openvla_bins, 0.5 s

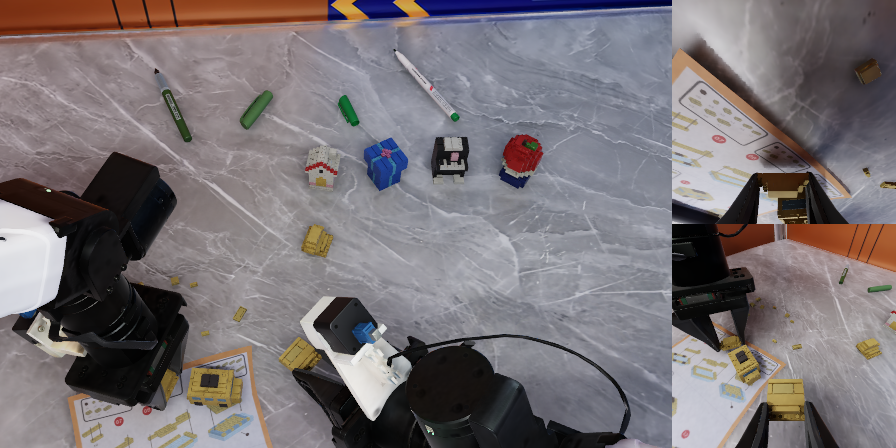R -15 123 654, -71 -26 65, 63 -65 43, 26. L -161 147 706, 18 60 78, 32 -79 53, 34. Camera 703, 2 -54 -84

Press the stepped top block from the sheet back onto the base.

128 128 128 128 128 128 0 127 121 117 128 128 128 64
